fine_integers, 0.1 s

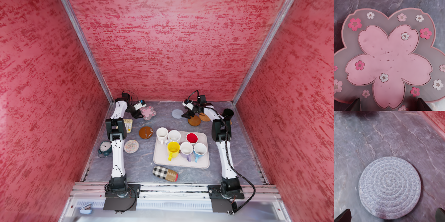R 583 -100 49, 28 76 -59, 93 -35 -2, 95. L 552 269 54, 25 -50 -83, -87 -49 4, 66. Camera -149 37 928, 64 1 -76, 1 -100 0
58292,-10031,4943,-19855,-13553,-9973,9475,55204,26893,5374,23614,-13637,6927,6572

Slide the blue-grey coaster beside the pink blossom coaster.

58279,-10015,4962,-19843,-13543,-9971,9540,55406,26883,5927,23661,-13676,7089,6304
